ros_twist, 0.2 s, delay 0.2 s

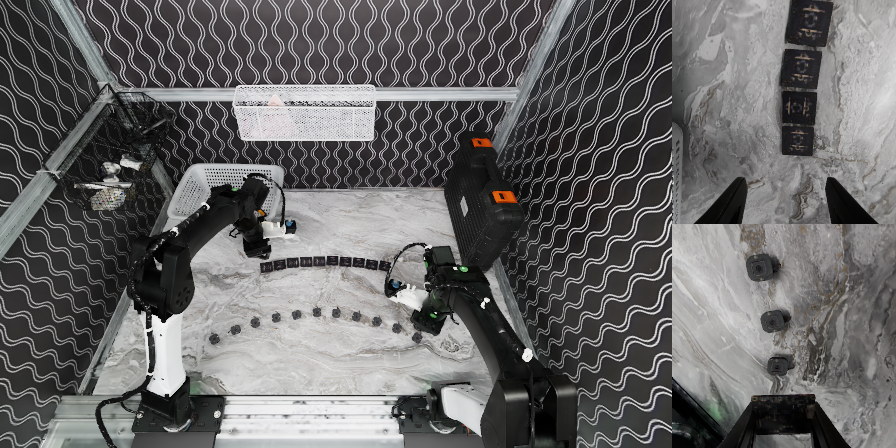R 193 -272 103, 8 11 -99, 85 -52 1, 37. L 415 154 96, 11 -13 -99, -97 -23 -8, 56. Camera -125 -62 879, 63 0 -78, 0 -100 0

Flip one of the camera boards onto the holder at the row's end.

right_twist: {linear: {x: -0.005, y: -0.008, z: -0.026}, angular: {x: -0.09, y: 0.05, z: 0.11}}
right_gripper: {position: 0.032}
left_twist: {linear: {x: 0.003, y: 0.001, z: -0.021}, angular: {x: 0.13, y: 0.06, z: -0.03}}
left_gripper: {position: 0.057}
